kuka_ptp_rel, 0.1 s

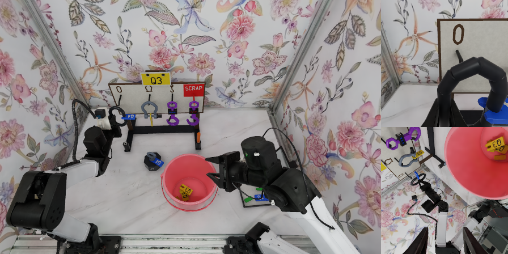R joints 37 49 71 -57 -17 111, 165 -120 336, 45 70 -56, -72 -9 -69, 44. L joints -5 89 39 47 -7 -1, 457 286 238, 100 4 -3, 4 -100 0, 14. Camera -130 -55 880, 64 0 -77, 0 -100 1

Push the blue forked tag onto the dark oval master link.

L: PTP_REL {A1 0.14, A2 0.77, A3 1.34, A4 -0.53, A5 0.14, A6 0.01}
L: GRIP(0.0)
